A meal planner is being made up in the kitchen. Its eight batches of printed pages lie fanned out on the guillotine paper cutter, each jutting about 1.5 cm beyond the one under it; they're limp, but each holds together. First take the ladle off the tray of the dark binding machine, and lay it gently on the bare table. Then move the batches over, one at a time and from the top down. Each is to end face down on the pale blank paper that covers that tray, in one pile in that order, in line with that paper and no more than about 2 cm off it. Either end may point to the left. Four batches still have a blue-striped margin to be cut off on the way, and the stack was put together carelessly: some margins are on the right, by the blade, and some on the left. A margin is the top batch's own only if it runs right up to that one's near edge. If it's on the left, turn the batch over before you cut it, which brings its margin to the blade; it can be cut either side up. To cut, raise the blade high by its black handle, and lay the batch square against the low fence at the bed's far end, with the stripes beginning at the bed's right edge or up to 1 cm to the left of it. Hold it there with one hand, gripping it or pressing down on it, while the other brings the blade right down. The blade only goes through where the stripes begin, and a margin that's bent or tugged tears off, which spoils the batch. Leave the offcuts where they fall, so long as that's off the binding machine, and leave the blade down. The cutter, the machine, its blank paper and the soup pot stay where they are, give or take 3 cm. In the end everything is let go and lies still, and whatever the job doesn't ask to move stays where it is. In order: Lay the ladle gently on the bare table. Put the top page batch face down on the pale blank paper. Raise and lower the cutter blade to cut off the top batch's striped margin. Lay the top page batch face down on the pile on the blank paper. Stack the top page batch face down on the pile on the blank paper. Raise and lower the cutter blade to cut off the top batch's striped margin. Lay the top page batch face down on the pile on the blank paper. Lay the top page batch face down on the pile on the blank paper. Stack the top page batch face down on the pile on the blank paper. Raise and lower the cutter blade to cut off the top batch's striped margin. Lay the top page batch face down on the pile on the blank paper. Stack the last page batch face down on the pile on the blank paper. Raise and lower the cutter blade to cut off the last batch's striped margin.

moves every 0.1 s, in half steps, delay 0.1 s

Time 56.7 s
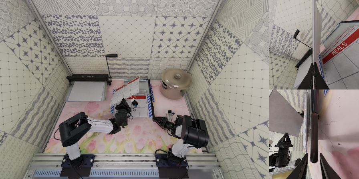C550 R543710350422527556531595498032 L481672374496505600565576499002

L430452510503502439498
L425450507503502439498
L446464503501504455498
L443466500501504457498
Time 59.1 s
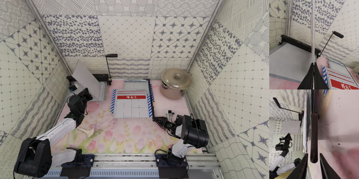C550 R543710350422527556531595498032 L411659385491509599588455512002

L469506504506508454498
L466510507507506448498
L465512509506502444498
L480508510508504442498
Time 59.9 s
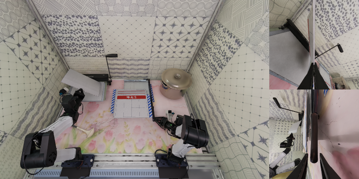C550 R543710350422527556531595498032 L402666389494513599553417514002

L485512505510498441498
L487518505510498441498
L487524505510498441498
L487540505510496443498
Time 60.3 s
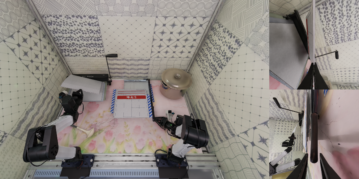C550 R543710350422527556531595498032 L399672391494514599526405515002

L489552506510496443498
L492560498509496459498
L498576491504500472498
L505558487503502484498
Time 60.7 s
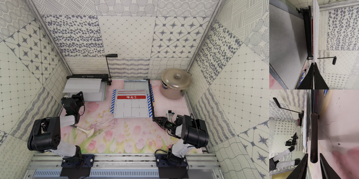C550 R543710350422527556531595498032 L397684391493515599504401516002

L505542487506502493498
L502518488509502498498
L502514488508502502498
L502516488506502501498
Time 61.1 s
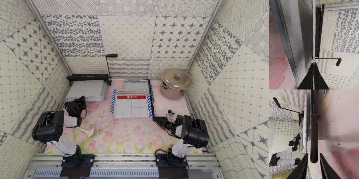C550 R543710350422527556531595498032 L397693390494518598500402518002

L501514488504502503498
L500512490
L500510490502500502498
L500512490500500502498
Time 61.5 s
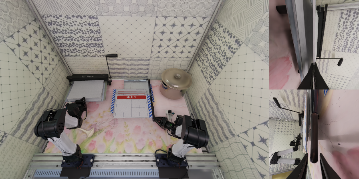C550 R543710350422527556531595498032 L397696390494518598500402518002

L501514488
L501518488498500502498
L501518488
L500514490
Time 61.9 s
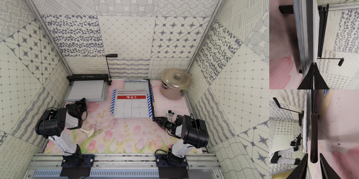C550 R543710350422527556531595498032 L397698389494519598500402519002

L500510490
L500510490
L501510488
L501510488
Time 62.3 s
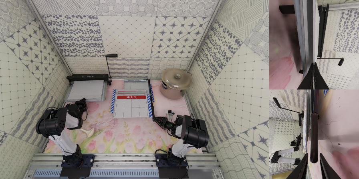C550 R543710350422527556531595498032 L398698389494518598500402518002

L500510490
L499508494
L499506496
L498506498
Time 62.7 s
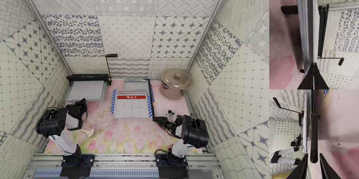C550 R543710350422527556531595498032 L398698388494518598500402518002

L498506498
L500506498
L500506498
L500504500
L500504500
L500504500
hold
L500504500
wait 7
L500502500496500499514
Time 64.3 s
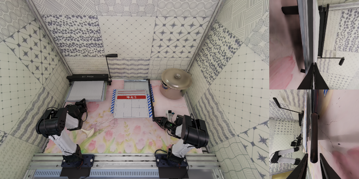C550 R543710350422527556531595498032 L398698388494518598501402518002

L500502500496500499509
L500494498500500500506
L501490496
L501488478
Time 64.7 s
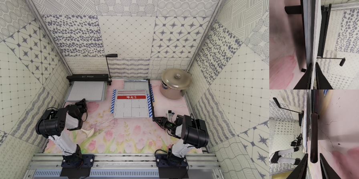C550 R543710350422527556531595498032 L398699388494520598499402520011

L502488462
L519484441502502500535
L534472436504502501535
L537450452512502501519
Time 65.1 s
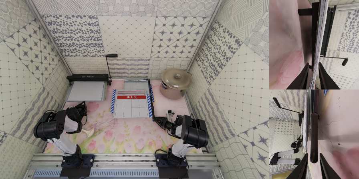C550 R543710350422527556531595498032 L400703378495528596497404528045

L552440468518502502500
L561448474518502500500
L573454472517502497500
L544454483517498497500
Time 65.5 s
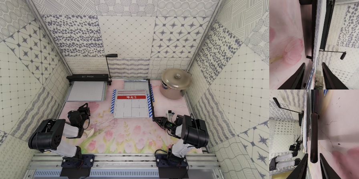C550 R543710350422527556531595498032 L411700372500526596498404526045

L542450486519494498500
L548452486519494498500
L570454478517498497500
L546456487517496497500
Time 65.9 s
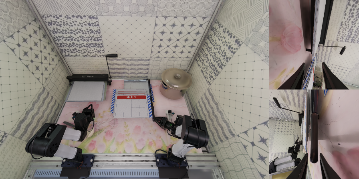C550 R543710350422527556531595498032 L422698368503525597498403525045

L536458483517490497500
L542464476515488497500
L564464466515492497500
L537462477515490495500
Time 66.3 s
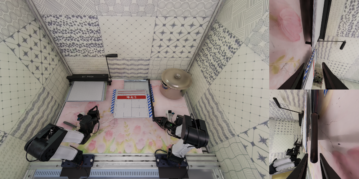C550 R543710350422527556531595498032 L433697364505524597499403524045

L528464475515486495500
L531464468515486495500
L555466454515490495500
L533466468514490493500
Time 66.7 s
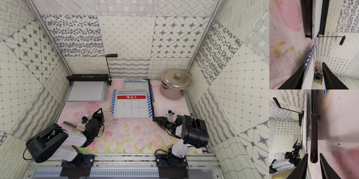C550 R543710350422527556531595498032 L442696358505522597501402522045

L527468471514486493500
L535472471514486493500
L560472459514490493500
L542470474512488490500
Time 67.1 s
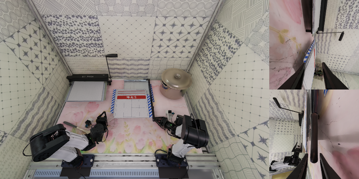C550 R543710350422527556531595498032 L450697351505520598503402520045

L539468480515486487500
L546476477513486488500
L568484467512490490500
L552476478513490486500
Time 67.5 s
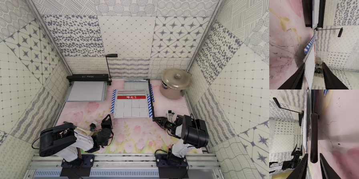C550 R543710350422527556531595498032 L460697346504517598503402517045

L548484486511488488500
L553494489509490488500
L575500485509492488500
L556496487508494489500
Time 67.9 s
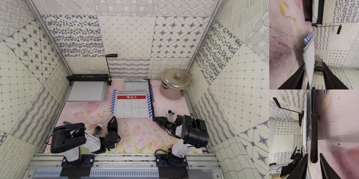C550 R543710350422527556531595498032 L469698343502515599502401514045

L551506492508494493500
L551516499506494499500
L568526498506496501500
L580522498507498497500
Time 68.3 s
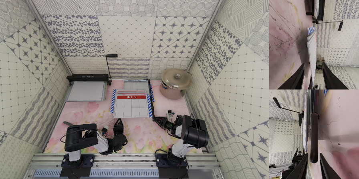C550 R543710350422527556531595498032 L478704342500514599505401513045

L582516499508498493500
L571510501506496493500
L564502507506496489500
L554498513505496487500
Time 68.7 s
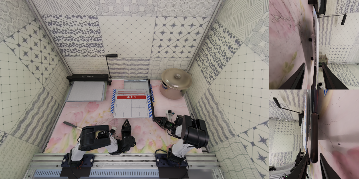C550 R543710350422527556531595498032 L490708343501512599504401512045

L544498513504496489500
L530494521502498488500
L521492525502498490500
L517492528500498492500
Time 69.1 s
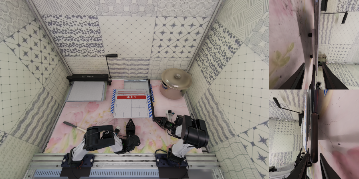C550 R543710350422527556531595498032 L496708345500511599500401511045

L514494521499500494500
L513494517
L511494517
L510490520501502494500
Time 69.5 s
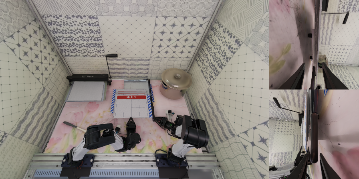C550 R543710350422527556531595498032 L496709348499512599500401512045

L512488523501502494500
L512488521501502494500
L513488517
L514488511
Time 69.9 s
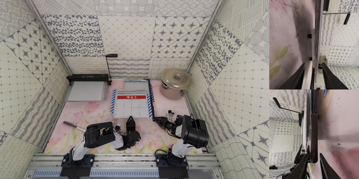C550 R543710350422527556531595498032 L496709350499513599499401513045

L513488507
L513488505
L511490504
L511490504
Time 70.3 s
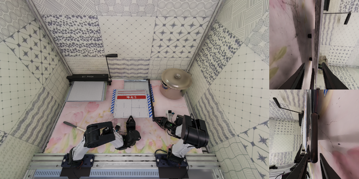C550 R543710350422527556531595498032 L496709351500513599499401513045

L509490504
L507494504
L504496503
hold
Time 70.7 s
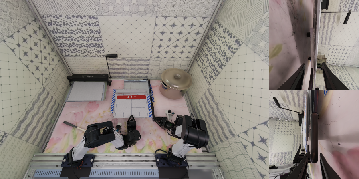C550 R543710350422527556531595498032 L497707351500512599498401512045

hold
hold
hold
hold
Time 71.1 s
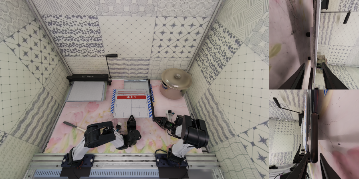C550 R543710350422527556531595498032 L498707351500512599497401512045

L500492500500500500460
R500502500 L502482500500500500460
L502478500500500500474
L502474500500500500495
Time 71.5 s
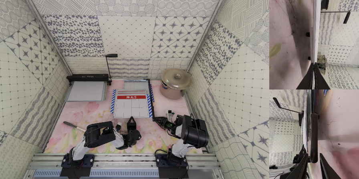C550 R543710350422527556531595498032 L498707351500512599499401512004

L500470500
L500468500
L500468500
L500468498
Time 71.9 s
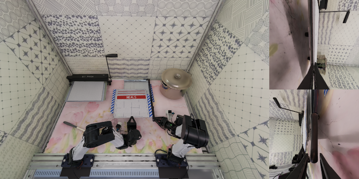C550 R543710350422527556531595498032 L498706352500512599499401512002

R495502503 L494446501503500496498
R491504506 L489426504505500495498
R492504507 L489428504505500495498
R491504506 L485432505507500497498
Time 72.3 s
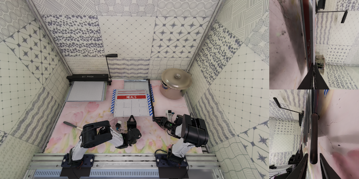C550 R542711351421526556531595499032 L497699352500511599498401511002

R493502505 L485444505506500499498
R493502503 L485448503506500499498
R493504503 L487446503507500495498
R495504503 L487446501507500495498
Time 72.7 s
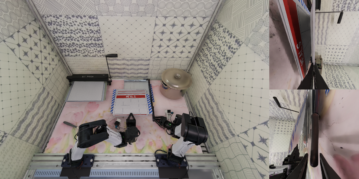C550 R541710351421526556531595500032 L496694353500508600500400508002

R496506501 L487452501505500495498
R496504501 L487454501505500495498
R496504501 L487456501506500493498
R494504501 L488458499505500495498
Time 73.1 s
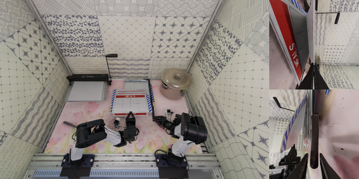C550 R541711352421526556531595500032 L495691354499507600500400507002

R496506499 L488462499505500495498
R496504499 L490466498503500495498
L492470498504500493498
R498502500498500500486 L492472498504500493498
